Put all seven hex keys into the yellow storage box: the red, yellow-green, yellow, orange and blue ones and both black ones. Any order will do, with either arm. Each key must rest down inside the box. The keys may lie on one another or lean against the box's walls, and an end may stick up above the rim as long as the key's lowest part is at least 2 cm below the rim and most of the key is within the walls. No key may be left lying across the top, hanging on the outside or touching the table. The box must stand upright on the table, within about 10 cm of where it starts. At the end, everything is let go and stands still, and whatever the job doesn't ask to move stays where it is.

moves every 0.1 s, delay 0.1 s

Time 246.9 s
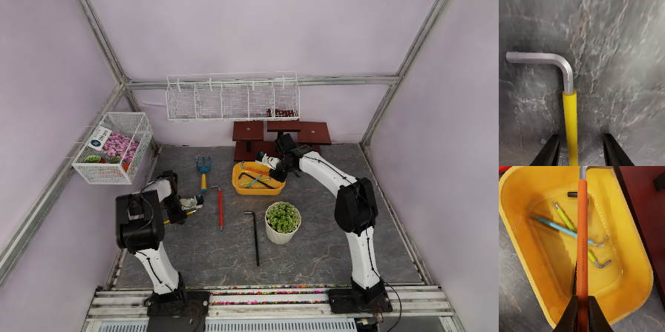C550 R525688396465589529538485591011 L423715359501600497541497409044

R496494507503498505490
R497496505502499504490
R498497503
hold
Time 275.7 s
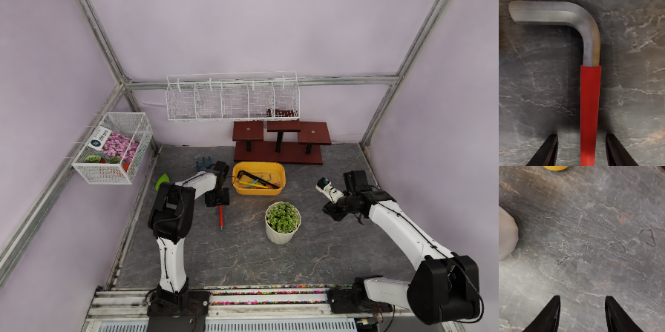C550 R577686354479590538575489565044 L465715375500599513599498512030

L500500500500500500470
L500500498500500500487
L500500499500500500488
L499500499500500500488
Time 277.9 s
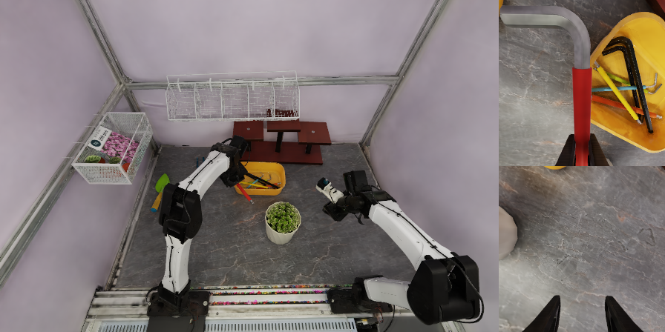C550 R577686354480590538575489565044 L489686387509596525577477560013

L540478518503474483490
L540480517503475483490
L530483512502481486490
L527486510501483487490
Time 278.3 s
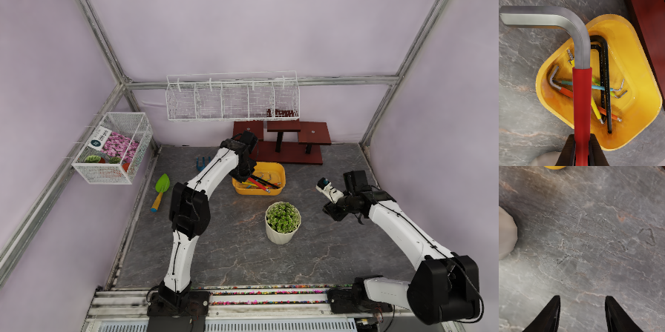C550 R577686354480590538575489565044 L500683392514594530558467575013

L524486511501485488490
L525486513502486488490
L524486510503489489490
L521489506502492490490
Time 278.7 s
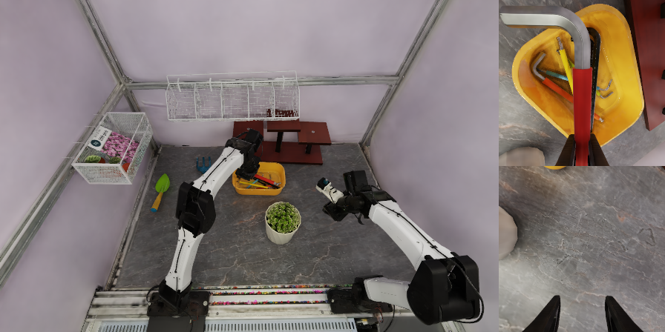C550 R577686354480590538575489565044 L504683395516594532544465582013

L518491506503494491490
L517492509504496492490
L516493510504497492490
L516495509504497493490
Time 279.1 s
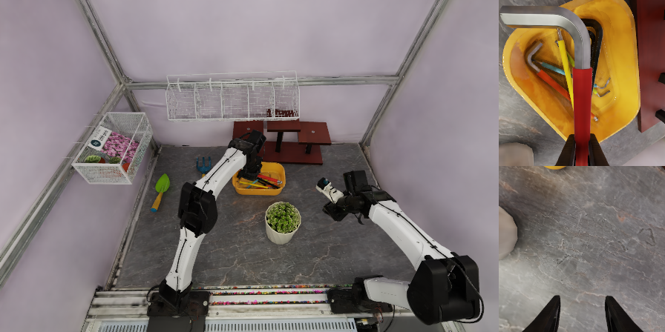C550 R577686354480590538575489565044 L507684396517593533538463585013

L516496508503498493490
L515494507503499494490
L513493505503500495490
L512490505504500495490
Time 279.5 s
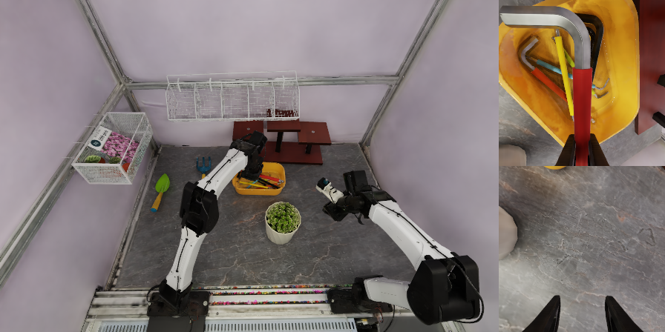C550 R577686354480590538575489565044 L508686396517593532535464586013

L511487505504501495490
L511487505504501495490
L510487505504501495490
L509487505504501495490
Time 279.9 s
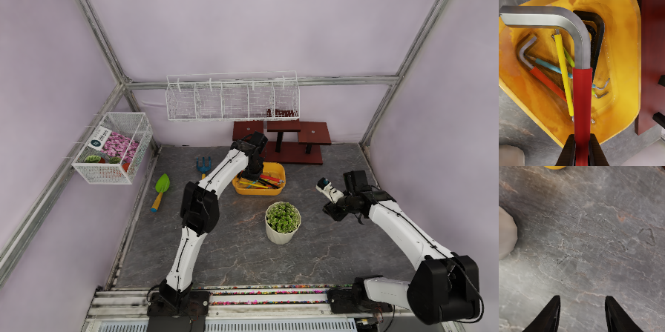C550 R577686354480590538575489565044 L509686397518593533535463586013

L507488504503501496490
L505489503503501497490
L502491502
L501495501
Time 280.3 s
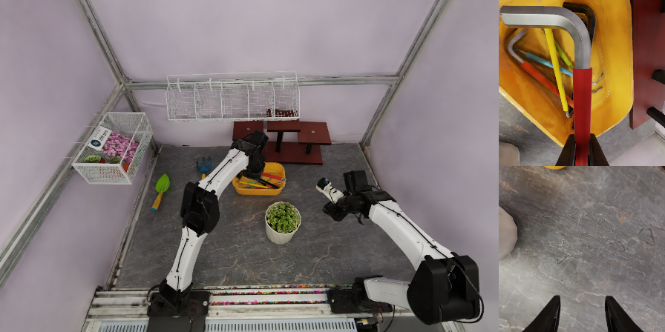C550 R577686354480590538575489565044 L511684398521591535534460585013

L499496499
L499497499
L499497499
L499497499
L499497499
L499497499
L499497499
L499497499
L499498499
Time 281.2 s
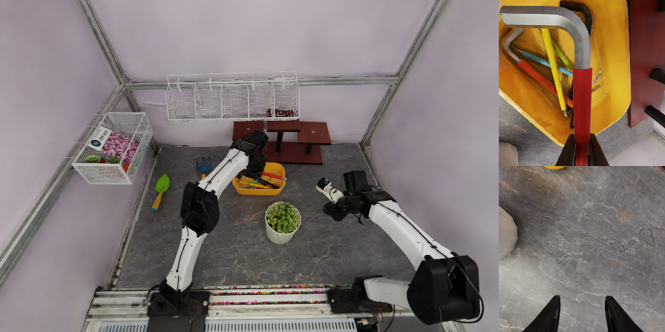C550 R577686354480590538575489565044 L511684398522591536534459585013

hold
L499502499
L499503499
L499503499
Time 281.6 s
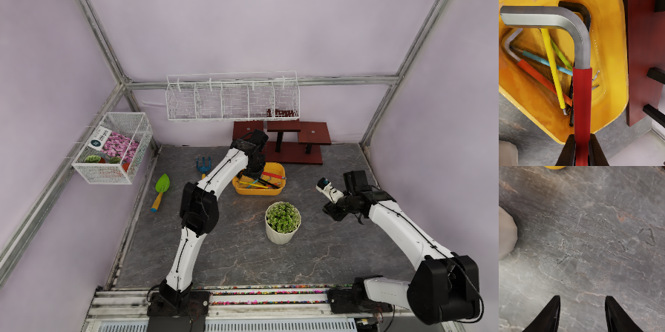C550 R577686354480590538575489565044 L511683398522591536534459585013

hold
hold
hold
hold
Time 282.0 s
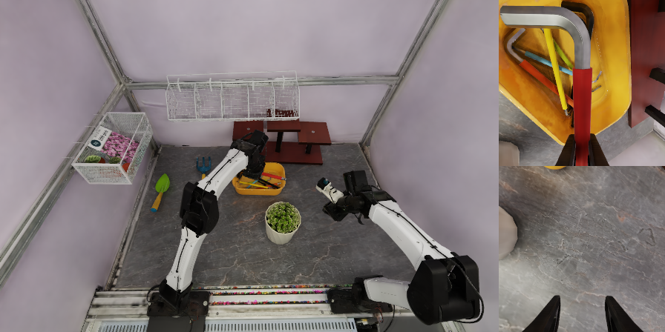C550 R577686354480590538575489565044 L511684398521591535534459585013

L501500501501496500490
L502501501501493501490
L503510502502490501490
L504518502503487501490
L501532503502489501490
L499538505502492501490
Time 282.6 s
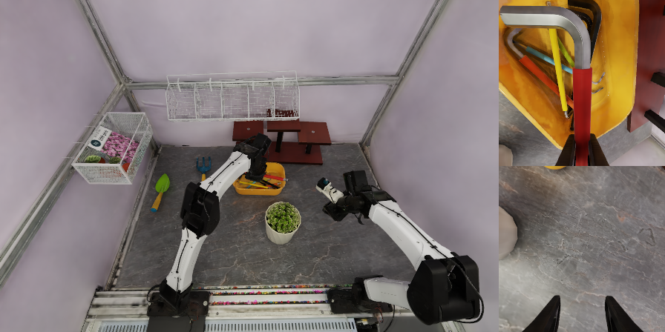C550 R577686354480590538575489565044 L512689396517591537528460587013

L499534508503494500490
L499528510504496500490
L500521511504497499490
L500520510504497499490
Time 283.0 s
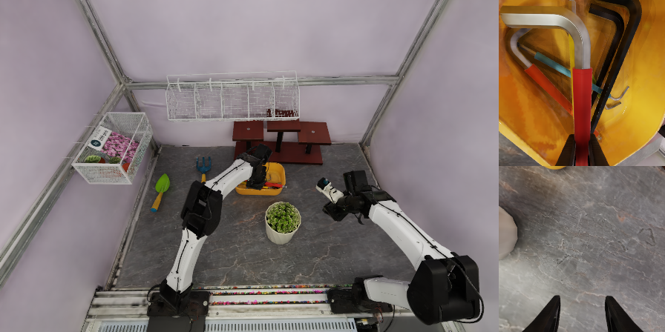C550 R577686354480590538575489565044 L512699396516591537526460588013

L499515508503497500515
L498511507502497501515
L498506506501498501513
L496508503
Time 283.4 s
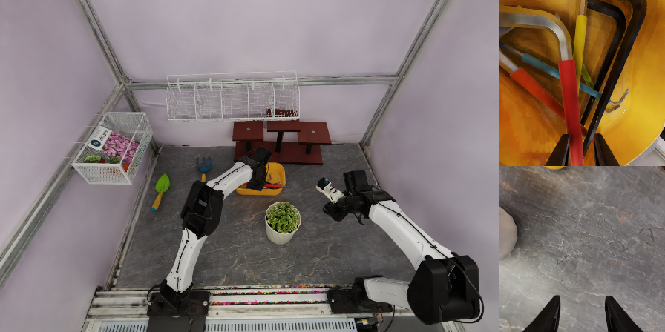C550 R577686354480590538575489565044 L513701398518590541524456586026

L495509501499498502500
L495509501498498502500
L495494500498498502500
L496480499498499502500
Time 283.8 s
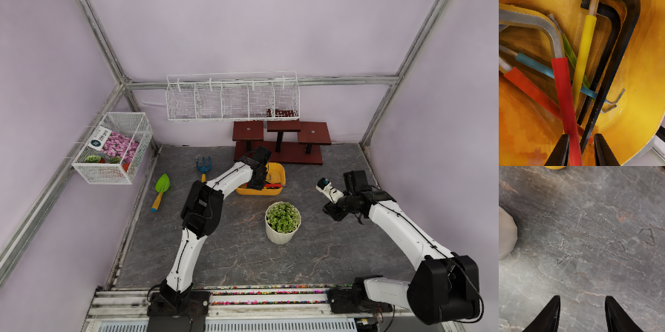C550 R577686354480590538575489565044 L513700398517589541524456586027

L493461497498499502500
L489449494498499503500
L474460486497498504518
L462472479497498505518
